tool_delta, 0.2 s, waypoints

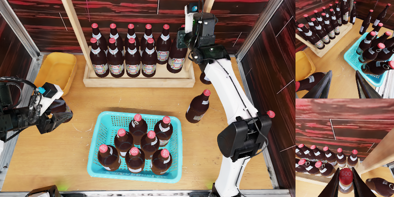R 158 538 599, -17 42 89, 98 1 18, 28. L -251 579 273, 63 59 51, 62 1 -78, 55. Camera 867, 3 88 48, 100 -3 0

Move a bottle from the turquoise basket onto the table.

R525505498490506503472 L505525508499493499501
